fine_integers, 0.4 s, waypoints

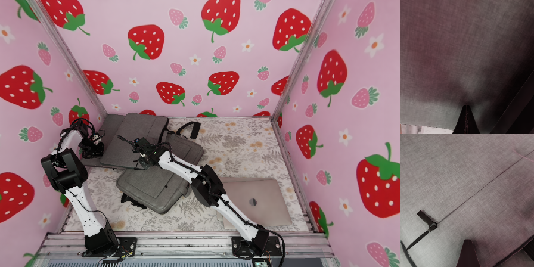R 386 210 83, 43 46 -78, 72 -69 -1, 0. L 429 493 42, 10 -4 -99, 23 -97 7, 0. Camera -92 -88 879, 63 1 -78, 0 -100 -2
38592,21043,8265,-25124,-10646,-8806,0,42883,49258,4193,30630,3545,1457,0

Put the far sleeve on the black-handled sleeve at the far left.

38017,20100,6895,-25603,-10909,-8135,0,43036,49009,5003,30462,3425,1716,0
